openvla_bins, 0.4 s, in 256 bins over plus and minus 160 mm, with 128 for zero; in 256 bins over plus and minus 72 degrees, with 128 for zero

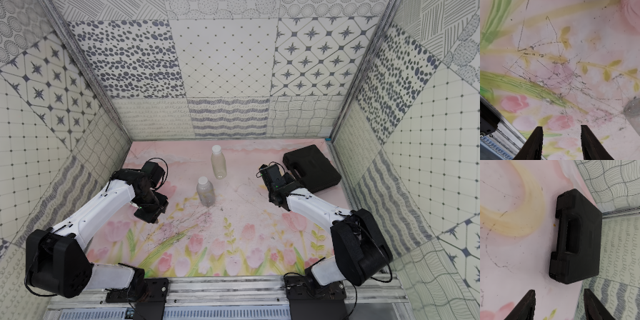R 193 94 878, 38 -13 91, 59 -73 -35, 46. L -301 210 800, 3 63 78, 42 -71 56, 36. Camera 879, -1 -63 -77

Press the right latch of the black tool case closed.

128 128 128 128 128 128 137 128 128 128 128 128 128 109
